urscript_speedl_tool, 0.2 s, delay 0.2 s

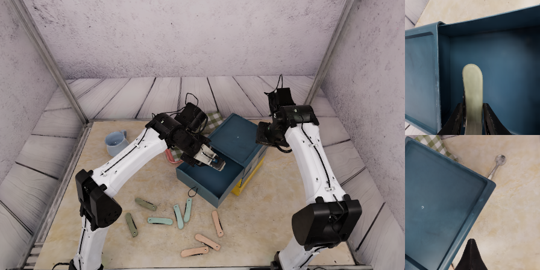R 215 615 511, -3 90 44, 98 11 -17, 0. L 14 656 460, 52 85 11, -56 43 -71, 23. Camera 890, -1 75 66, 100 1 0

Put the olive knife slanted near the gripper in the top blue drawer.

speedl(in_tool([0.000, 0.000, 0.000, 0.00, 0.00, 0.00]), a=5) # right
rq_move(255) # right
speedl(in_tool([-0.010, 0.025, 0.054, -0.06, -0.01, -0.03]), a=5) # left
rq_move(208) # left
